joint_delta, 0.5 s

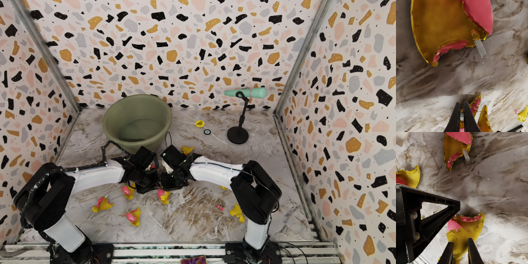R joints 49 102 67 -33 -15 33, 230 24 67, 6 45 -89, 35 -85 -40, 16. L joints -36 95 52 -26 14 -60, 252 68 32, 14 -39 -91, 33 -85 41, 4. Camera -161 -72 876, 65 -4 -76, -2 -100 3

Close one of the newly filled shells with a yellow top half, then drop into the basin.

R501496499504484497501 L500501500501504497496
